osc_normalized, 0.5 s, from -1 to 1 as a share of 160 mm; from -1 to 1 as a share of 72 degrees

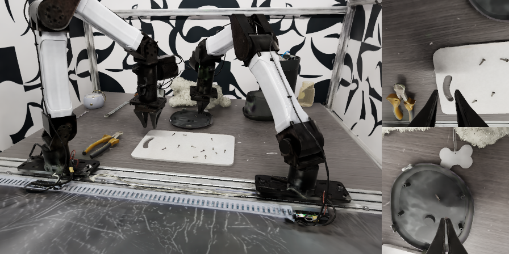R 434 -18 42, 20 14 -97, 20 -98 -9, 3. L 228 125 57, 7 3 -100, -11 -99 -4, 26. Camera -550 -138 393, 91 15 -39, 16 -99 0

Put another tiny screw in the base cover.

[-0.001, 0.003, -0.069, 0.003, -0.002, 0.001, 1.00, -0.225, -0.478, -0.141, 0.001, 0.051, -0.006, 0.44]
